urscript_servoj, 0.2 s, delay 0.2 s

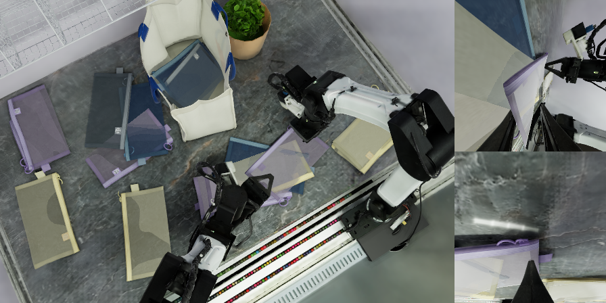R joints 10 100 57 -51 0 -1, 265 -262 17, -8 -2 -100, 17 -99 1, 0. L joints -56 107 36 40 16 -80, 201 -85 42, 21 -84 -50, 14 -48 87, 37. Camera 102 87 1010, 22 -13 -97, -51 -86 0
servoj([0.1692, 1.7462, 0.9936, -0.8973, 0.0016, -0.0175]) # right
rq_move(255) # right
servoj([-0.9792, 1.8645, 0.6236, 0.7038, 0.2783, -1.3908]) # left
rq_move(157) # left

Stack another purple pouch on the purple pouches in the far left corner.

servoj([0.1711, 1.7600, 0.9720, -0.9238, -0.0049, -0.0165]) # right
servoj([-0.9872, 1.9183, 0.6064, 0.9614, 0.2920, -1.4358]) # left
rq_move(183) # left
